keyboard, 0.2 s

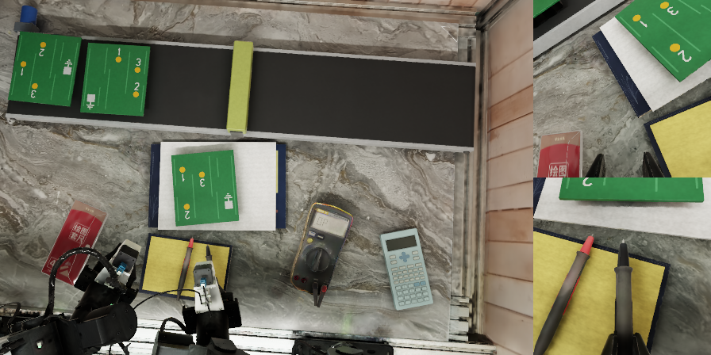R -120 924 -110, -12 78 61, 99 4 14, 12. L -280 873 -45, 17 67 72, 84 29 -46, 26. Camera 981, -1 99 11, 100 1 0

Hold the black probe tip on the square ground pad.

R> d3 f15 l3 x12 L> w2 i2 e3 j3
